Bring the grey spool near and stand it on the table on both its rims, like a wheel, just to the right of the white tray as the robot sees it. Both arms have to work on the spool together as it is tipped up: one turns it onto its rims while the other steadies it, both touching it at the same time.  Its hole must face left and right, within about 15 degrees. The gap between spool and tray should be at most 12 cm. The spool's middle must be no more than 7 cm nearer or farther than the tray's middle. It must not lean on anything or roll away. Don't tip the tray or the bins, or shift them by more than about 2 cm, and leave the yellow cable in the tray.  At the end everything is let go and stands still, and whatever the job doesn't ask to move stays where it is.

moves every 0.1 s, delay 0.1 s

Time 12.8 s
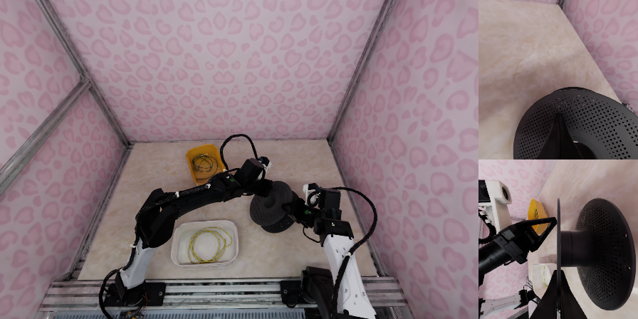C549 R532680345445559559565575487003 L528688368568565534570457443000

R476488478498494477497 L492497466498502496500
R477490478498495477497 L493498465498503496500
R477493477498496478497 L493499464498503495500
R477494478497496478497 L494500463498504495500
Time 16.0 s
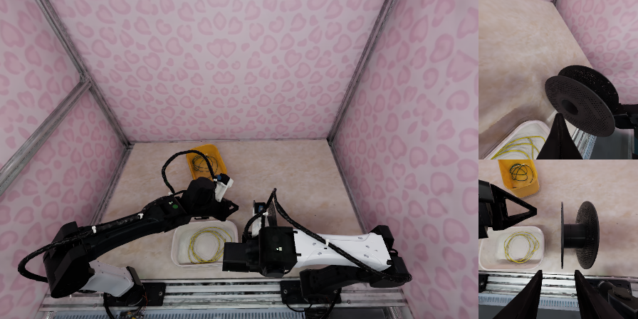C549 R507665311496581559600502504046 L494675339576559529563448442000

R509487507510504494500 L495482500503499496500
R509489509510504494500 L496483500502499497500
R509491510509504494500 L496484500502499497500
R508492510509503494500 L496485501502499497500
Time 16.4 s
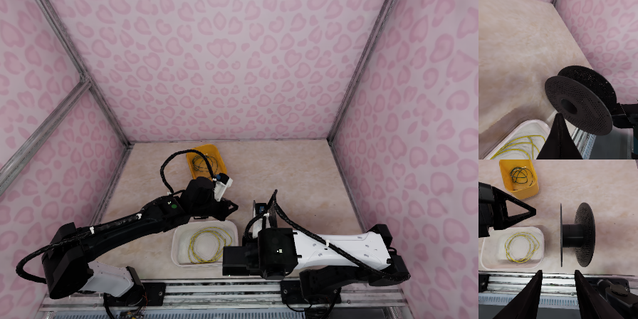C549 R508664311498580560600501502046 L493674339576559529563448442000

R507492509509503494500 L496485501503499496500
R506492510509503494500 L496486501503499496500
R506492510509502494500 L497486501503499496500
R506492510509502495500 L497486501503499496500
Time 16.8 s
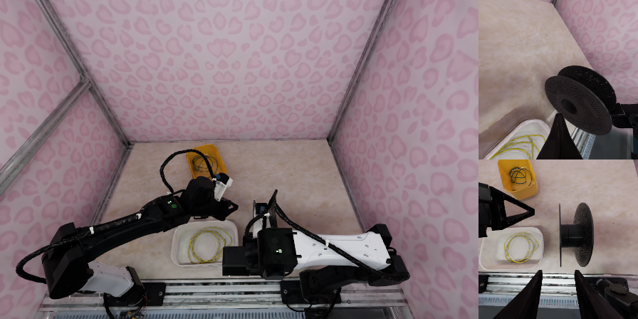C549 R508664310498580560600501502046 L493674339576559529563448442000

R506492510509502495500 L496486501503499496500
R506493510509502495500 L496486501503499496500
R506492510509502495500 L497486501503499496500
R506493510509502495500 L497485501503499496500
R506492510509502495500 L496486501503499496500
R506493510509502495500 L496486501503499496500
R506493510509502495500 L497486501503499496500
R506492510509502495500 L497486501503499496500
R506493510509502495500 L497485501503499496500
R506493510509502495500 L496486501503499496500
R506492510509502495500 L496486501503499496500
R506492510509502495500 L496486501503499496500
R506492510509502495500 L497486501503499496500
R506492510509502495500 L496486501503499496500
R506492510509502495500 L497488500502500497500
R505493509508502495500 L498492501
